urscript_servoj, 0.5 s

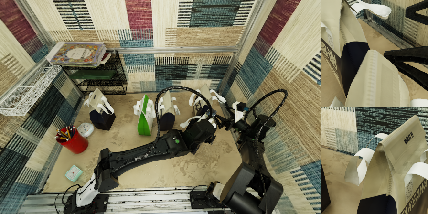R joints -38 75 43 17 -68 -13, 354 -386 246, 86 49 -12, 49 -87 -2, 91. L joints -72 131 130 -25 -31 -9, 278 -276 269, 72 -58 -38, -65 -76 -8, 36. Camera -46 -61 794, 63 -1 -78, -3 -100 -1
servoj([-0.6620, 1.3113, 0.7527, 0.2989, -1.1839, -0.2300]) # right
rq_move(0) # right
servoj([-1.2652, 2.2901, 2.2749, -0.4350, -0.5435, -0.1504]) # left
rq_move(154) # left

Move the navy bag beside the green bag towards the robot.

servoj([-1.2652, 2.2939, 2.2691, -0.4414, -0.5462, -0.1521]) # left
rq_move(167) # left
